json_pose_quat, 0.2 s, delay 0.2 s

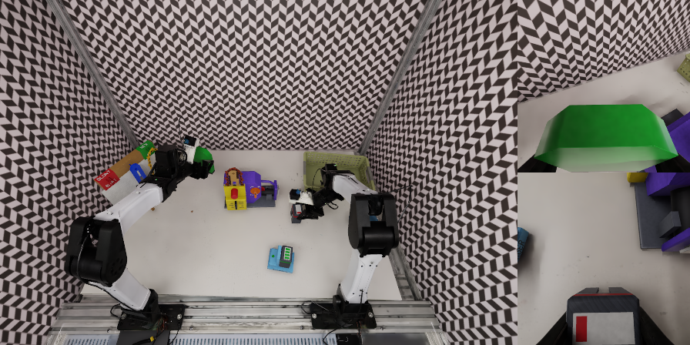R 347 -200 70, -1 61 -79, 100 1 0, 54. L 492 178 218, 81 -39 -42, -42 -91 3, 80. Camera -111 -40 878, 63 0 -78, -1 -100 0
{"right": {"position": [0.347, -0.200, 0.070], "rotation": [0.227, -0.665, -0.674, -0.226], "gripper": 0.054}, "left": {"position": [0.492, 0.178, 0.218], "rotation": [0.129, 0.826, -0.174, 0.521], "gripper": 0.080}}

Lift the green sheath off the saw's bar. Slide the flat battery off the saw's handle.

{"right": {"position": [0.347, -0.201, 0.063], "rotation": [0.232, -0.665, -0.672, -0.230], "gripper": 0.043}, "left": {"position": [0.501, 0.191, 0.163], "rotation": [0.182, 0.792, -0.250, 0.527], "gripper": 0.069}}
